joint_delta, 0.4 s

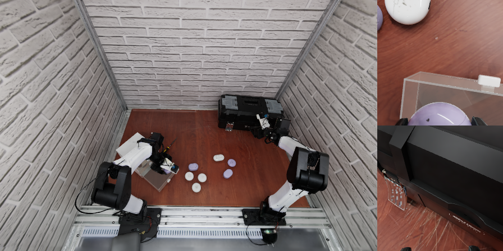R joints -16 98 61 -1 -36 -24, 468 -337 140, 76 38 -52, 44 -90 -1, 43. L joints -12 85 52 -56 22 107, 222 188 63, -7 -37 -93, -87 49 -12, 50. Camera -121 81 877, 63 -1 -78, 0 -100 2

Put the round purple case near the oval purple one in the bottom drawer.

R500500500500500500501 L506501448574519524457
